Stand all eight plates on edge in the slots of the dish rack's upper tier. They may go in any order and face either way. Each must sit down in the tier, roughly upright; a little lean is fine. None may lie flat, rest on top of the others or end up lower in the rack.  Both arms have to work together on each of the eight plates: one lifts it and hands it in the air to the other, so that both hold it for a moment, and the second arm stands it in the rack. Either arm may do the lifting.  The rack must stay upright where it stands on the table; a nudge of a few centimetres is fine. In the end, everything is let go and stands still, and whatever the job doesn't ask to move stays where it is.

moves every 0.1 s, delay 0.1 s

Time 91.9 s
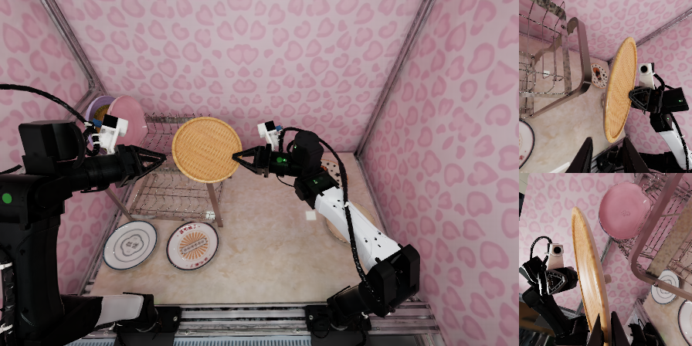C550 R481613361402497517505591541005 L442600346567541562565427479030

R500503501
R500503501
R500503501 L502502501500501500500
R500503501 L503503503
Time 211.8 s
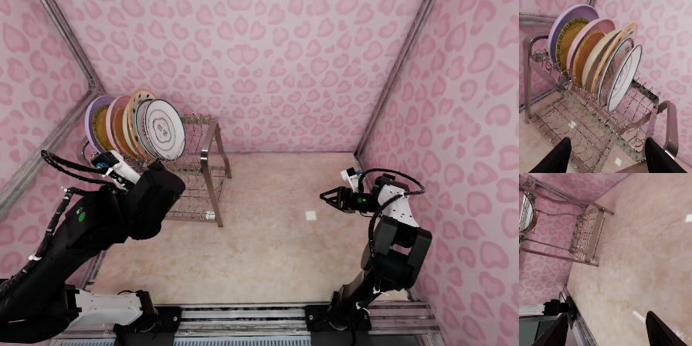C550 R556672366416540538551582526069 L429609346465524591580457542070

L501503501
hold
hold
hold
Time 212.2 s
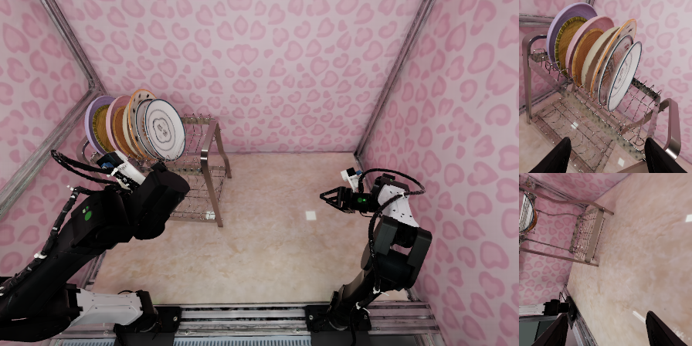C550 R556672366416540538551582526069 L430610347464524590581459543070

hold
hold
hold
hold
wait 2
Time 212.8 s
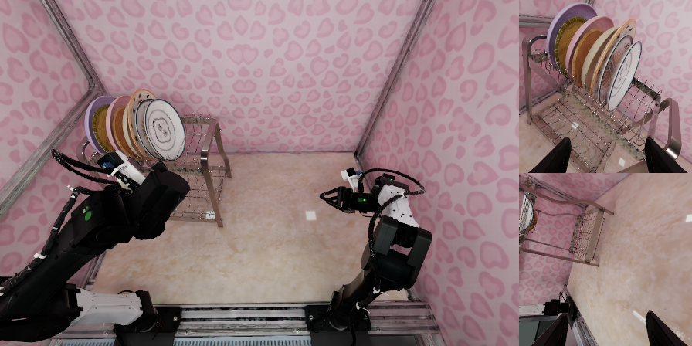C550 R556672366416540538551582526069 L430610347464524590581460543070

hold
hold
hold
hold
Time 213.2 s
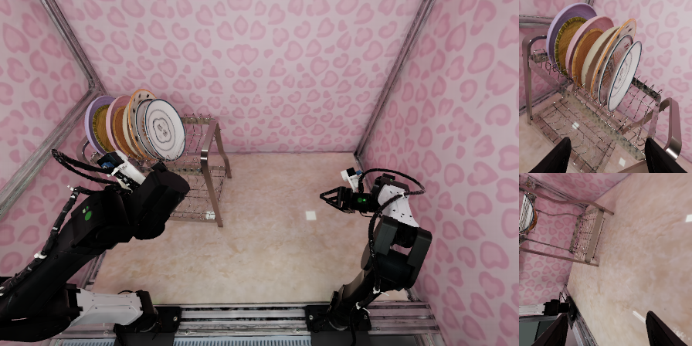C550 R556672366416540538551582526069 L430610347464524590581460543070

hold
hold
hold
hold
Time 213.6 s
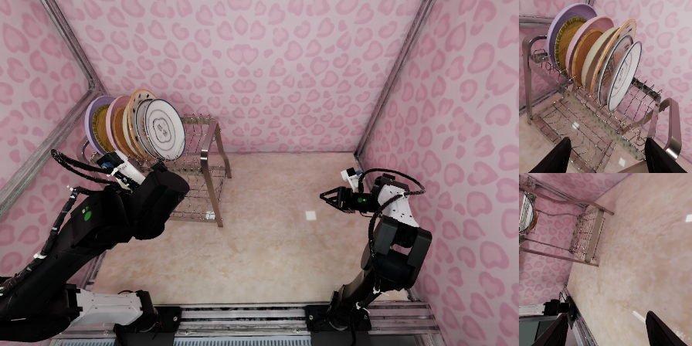C550 R556672366416540538551582526069 L430610346464524590581460543070

done
